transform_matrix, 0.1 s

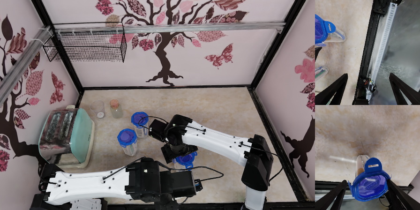R 209 -33 151, 15 -17 -97, 32 -93 21, 86. L 17 25 219, 5 -24 -97, -98 -20 0, 91. Camera -125 51 882, 64 1 -77, -1 -100 -2
right matrix: 0.937 0.316 0.149 0.209 0.339 -0.926 -0.168 -0.033 0.085 0.208 -0.974 0.151; gripper: 0.086
left matrix: 0.193 -0.980 0.050 0.017 -0.951 -0.199 -0.238 0.025 0.243 -0.001 -0.970 0.219; gripper: 0.091

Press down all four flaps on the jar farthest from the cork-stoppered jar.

right matrix: 0.939 0.329 0.098 0.207 0.331 -0.944 -0.001 -0.028 0.093 0.034 -0.995 0.175; gripper: 0.085
left gripper: 0.092
